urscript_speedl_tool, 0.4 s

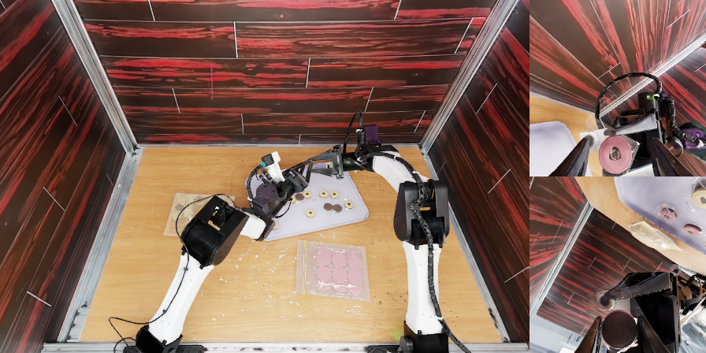R 150 737 636, -98 21 5, 7 52 -85, 29. L 124 728 629, 62 -24 75, 31 -80 -51, 53. Camera 899, 0 78 63, 100 0 0

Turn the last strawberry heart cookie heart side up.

speedl(in_tool([0.000, 0.000, 0.000, 0.00, 0.00, 0.00]), a=5) # right
rq_move(182) # right
speedl(in_tool([-0.002, -0.001, 0.002, 0.00, 0.01, 0.00]), a=5) # left
rq_move(117) # left
